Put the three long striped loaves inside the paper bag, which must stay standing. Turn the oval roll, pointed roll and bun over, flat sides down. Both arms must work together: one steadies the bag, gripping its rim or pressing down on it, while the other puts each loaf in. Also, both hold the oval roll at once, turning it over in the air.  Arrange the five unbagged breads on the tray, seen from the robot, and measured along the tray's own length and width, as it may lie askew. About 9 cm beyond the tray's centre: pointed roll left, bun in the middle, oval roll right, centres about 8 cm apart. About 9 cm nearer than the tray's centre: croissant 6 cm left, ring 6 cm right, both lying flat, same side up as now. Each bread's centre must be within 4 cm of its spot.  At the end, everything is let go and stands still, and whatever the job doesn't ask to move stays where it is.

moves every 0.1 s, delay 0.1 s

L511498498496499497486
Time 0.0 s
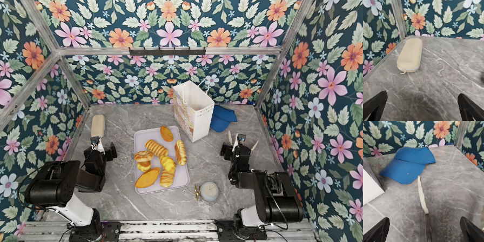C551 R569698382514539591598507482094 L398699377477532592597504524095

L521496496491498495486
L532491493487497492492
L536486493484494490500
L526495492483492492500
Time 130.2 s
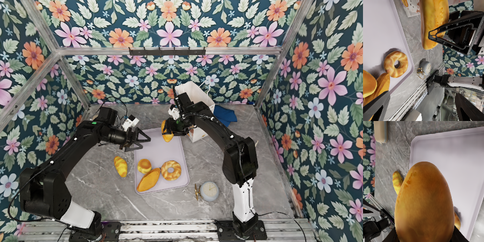C551 R482679383445583513582551525050 L462669359583555501555417491087

R510554519499505469500 L490531490488502525500
R511556517498505469500 L490530491488502524500
R512557516497505470500 L490529492488501524500
R512548508496505476500 L492522493490500518500
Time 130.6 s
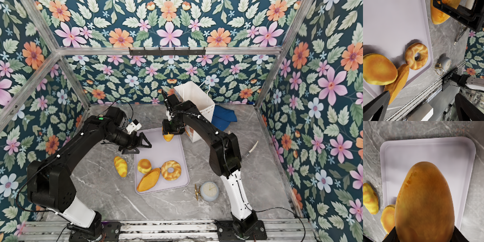C551 R482692391468593518593527523050 L460678357567574494574433495087

R513548502494504478500 L492521492490500517500
R512549498493503480500 L492519493490499517500
R509545498493502483500 L494518494490499515500
R509547493491501486500 L493520494489499516500
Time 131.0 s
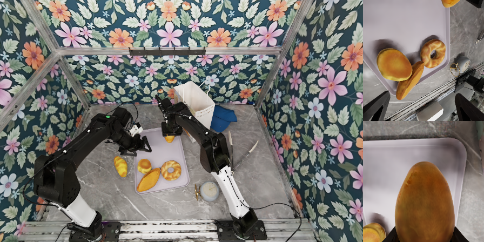C551 R483704396485597518597512519050 L457684356552585490585448496087

R509544489490501488500 L493520493489498517500
R508539489491500490500 L493518493490498516500
R506528490493500492500 L494517492490497516500
R506521490494500493500 L493516492490497515500
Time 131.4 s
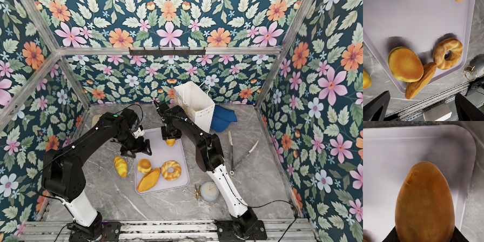C551 R484713396492599514598506518050 L456690356537592486592462496087

R505516490494500494500 L494514493490497513500
R505514490495500494500 L494513492490497512500
R505516489495500494500 L495510492491496509500
R506519488494500494500 L496509491492496509500
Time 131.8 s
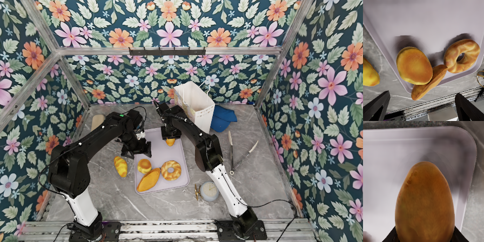C551 R484713397492599514598506518050 L454694356526595483596473497087

R506518489494500494500 L497509491491497509500
R505516491495500495500 L497510491491497509500
R504509495497500497500 L498509492491497507500
L498506491492496505500
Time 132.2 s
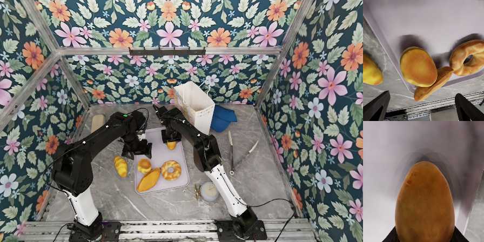C551 R485719394497600508598501518050 L454696355519596481598480497087

R500495501 L498503492493496503500
R499495501 L500502492493497502500
R500496501 L500501492493497502500
R500496501 L500501492493497501500
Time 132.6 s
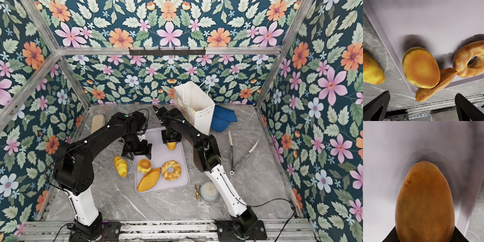C551 R485719394498600508598501518050 L453696355517597480598482498087

R499496501 L500502492494497501500
R500496501 L500502493495498501500
R500496501 L501501495497499500500
R500496501 L501500497
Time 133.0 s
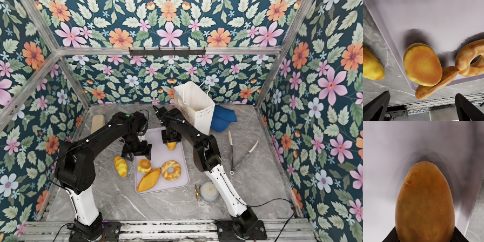C551 R485719394498600508598501518050 L452697354515596476599485501087

R500496501 L502499499
R500496501
R500496501
R500497500
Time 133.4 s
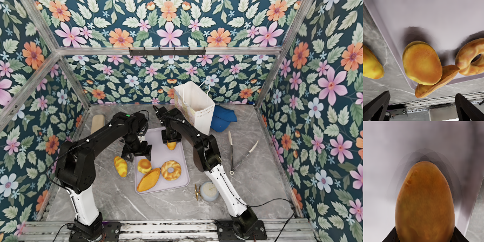C551 R485719394498600508598501518050 L453697353516596475599484502087

R500497501
R500497501
R500497500501500500527
R500497500500500500527
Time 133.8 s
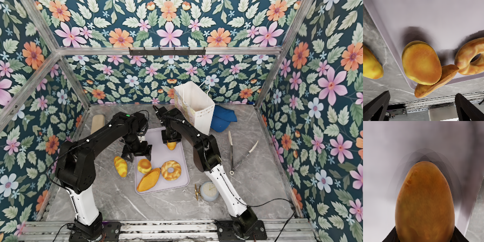C551 R485719394498600508598501518055 L453697353516595475599484502087

R500497500500500500516
R499496501
R498497502
R498498501
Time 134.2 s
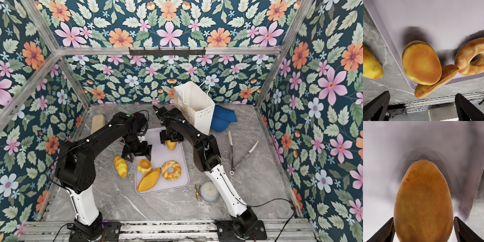C551 R486719393498600508598500518076 L453697353516595475599484502087

L500507509498500501500
L500513517496500501500
R500490499502500502500 L501526519494500502500
R500479499504500503500 L500536513493501503500
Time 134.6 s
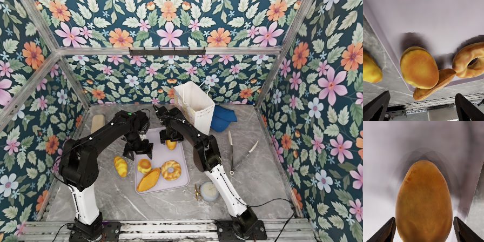C551 R486718394498600508598501518076 L454699357516595474599484502087

R502465496506500505500 L498536503494501502500
R501454496509501507500 L499532499497500501500
R500461497508501506500 L499523498
R502475491506502505500 L498522495
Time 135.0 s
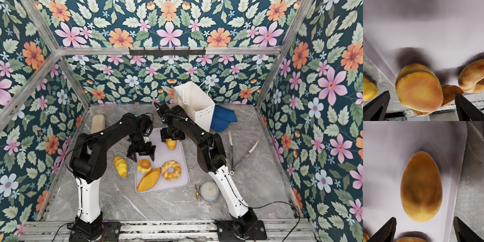C551 R487708391495599512598503518076 L455708358513594469599486502087

R504492485503503503500 L498520496498500501500
R508504479500503501500 L498520494497499501500
R504502484502503502500 L498518494497499501500
R499498492503503503500 L498516493497499501500
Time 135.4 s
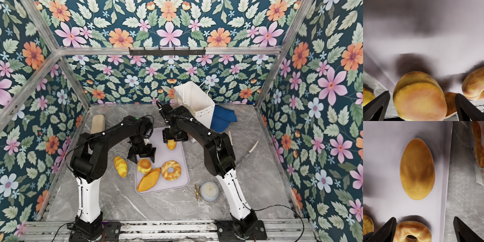C551 R491703385494599514599504515076 L455712358514594469599486502087

R498497494504503503500 L498513494497499501500
R499499496503502502500 L498510494497499501500
R501502493 L498509494497499502500
R501503494502502501500 L498509493497499502500
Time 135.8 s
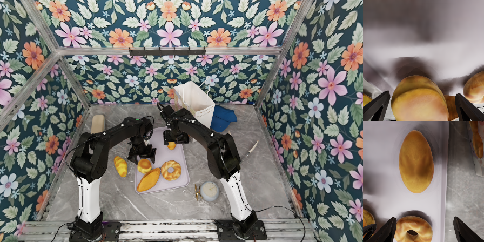C551 R492702382493598516599505513076 L455714358514594469599486502087

R501503493 L497509493497499502500
R501502493 L497508494497500502500
R499501496 L498504497
hold
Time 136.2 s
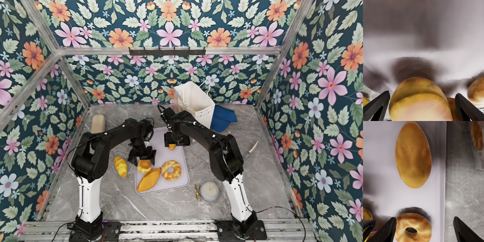C551 R493702380493598516599505512076 L455716356513593467599487502087

R498502501
R499503501
R499503500
R499502500
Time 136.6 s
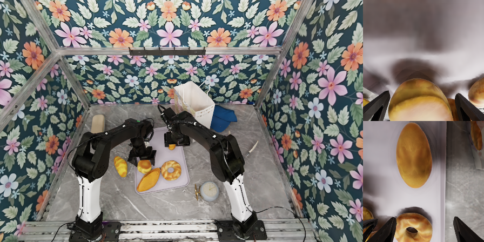C551 R493702380492598517599506512076 L455716356513593467599487502087

hold
hold
hold
hold
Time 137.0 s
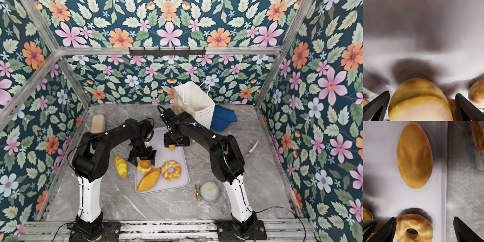C551 R492703380492598518599506512076 L455716356513593467599487502087

hold
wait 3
R501501500499500500514 L500499501501500499495
R501501500499500500514 L500499501501500499495
R501501500499500500508 L500500501500500499490
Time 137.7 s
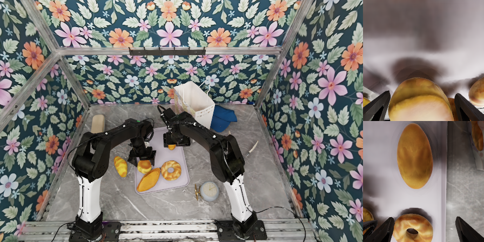C551 R492702380492598518599506512086 L455716356513593466599487502085

L500500501501500499490
L500499501501500500490
L500500501501500500490
L500500501501500500490
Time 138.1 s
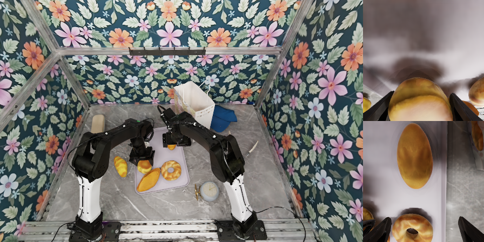C551 R492702380492598518599506512090 L455716356513593466599487502071

L500500501501500500490
L500500501500500499490
L500500501500500499490
L500500501500500500490
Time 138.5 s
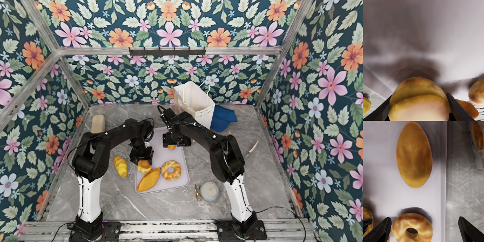C551 R493702379492598517599506512090 L455716356513593466599487502061

L500500501500500500495
L500500501500500500495
R497498497501500505500 L499486502501500499495
R496495495501500509500 L499472503502500499505
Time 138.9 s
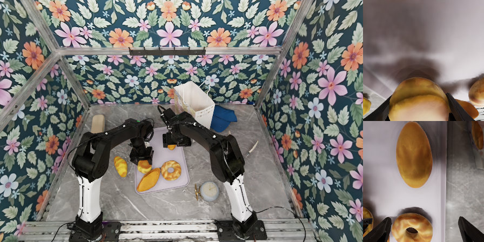C551 R492703379492598517599506512090 L455716356513593466599487502061

R495491491502500516500 L501458504504500494500
R494484491504500521500 L503447505506500490500
R493483496505500519500 L502453502505500490500
R490481498506500522500 L505460500505499485500
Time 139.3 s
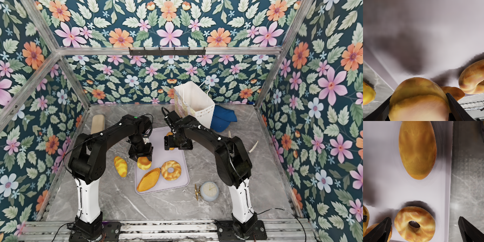C551 R493702375482597516598517512090 L455707358517594471599483502061

R486483497506499524500 L508469498504500480500
R488485491505499527500 L511474497505500476500
R487481493506499529500 L513476498507500473500
R485476495507499531500 L517477501508500471500
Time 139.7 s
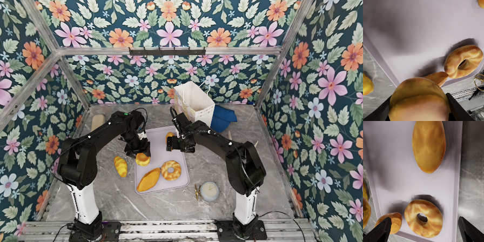C551 R492698371463591518593535512090 L456699358532592475595468503061

R483474495508499532500 L519477504510500470500
R483474495508498532500 L520476506510501470500
R483474494508498532500 L520475506511501469500
R483472494508498532500 L521474506512501469500
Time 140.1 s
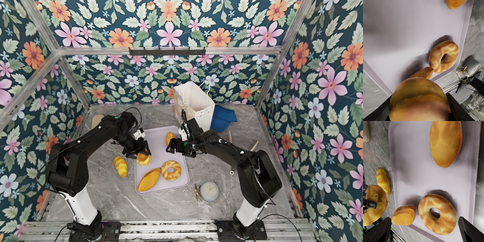C551 R491694366441578521581558512090 L458695357553583481584446503061

R484470494508498532500 L520473506512501468500
R485468493509498533500 L520471507513501468500
R486466494509498533500 L520469508513501467500
R487465493510497533500 L519468507514501467500
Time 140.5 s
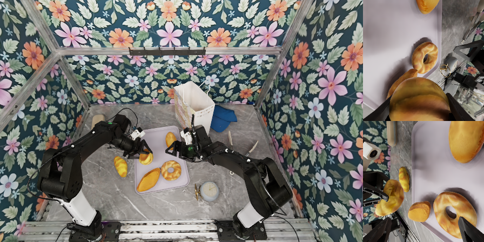C551 R489690362423560523563576513090 L461691357572568488568427500061

R487463493511497533500 L519466507514501467500
R488461491511497533500 L518464508514500467500
R490460490512498534500 L518463509514500467500
R491458490512498534500 L516461509515501467500
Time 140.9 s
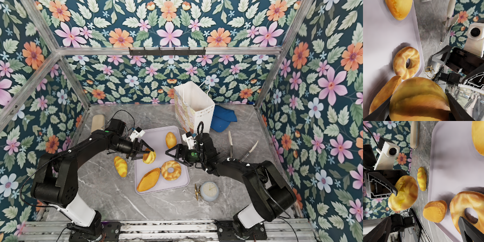C551 R487686358411537525541590514090 L465688357587548495548412496061

R491459488512498533500 L515460509516501467500
R493465490511498529500 L514457508517501467500
R495467488510498525500 L513455507518502468500
R492470492510496519500 L511454506518502470500
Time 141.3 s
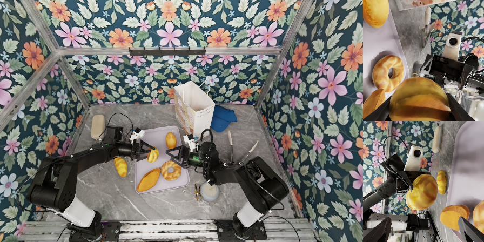C551 R485680356404512527517597517090 L469685359597526502526404493061

R489475495509494513500 L510456504518503472500
R487482497507493508500 L508466500515504478500
R486486499506493506500 L505472496513504483500
R490490498506495504500 L503474493512504487500
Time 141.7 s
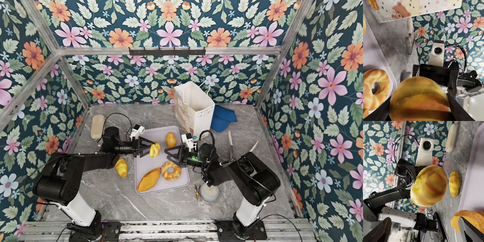C551 R483675355403501523506598521090 L470680362600508505509401487061

R494494497505497503500 L502475492512504491500
R488495498504498503500 L502480493511503495500
R479495501504499503500 L502487494509503497500
R474494502504499503500 L502492495507502498500
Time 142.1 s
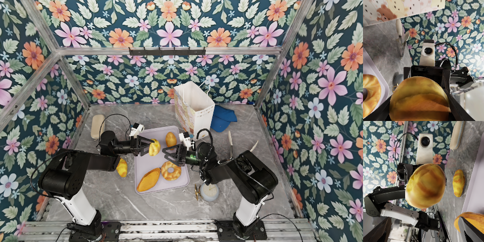C551 R479674354402500519504597522090 L471675362600500504501402482061

R476495505503501503500 L502493495506502498500
R482497507503503502500 L502495496506502499500
R487500508502504501500 L501497497504501499500
R489502508501504501500
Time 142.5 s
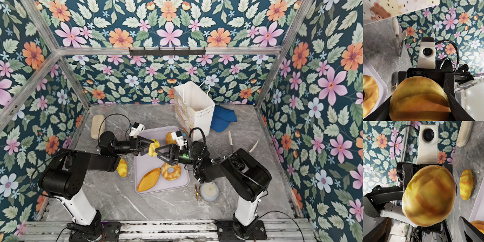C551 R472672354401498516502597524090 L471673360600499502499402478061

R489502507502503501500
R489502507502503501500
R489501506502503501500
R490500506502503501500
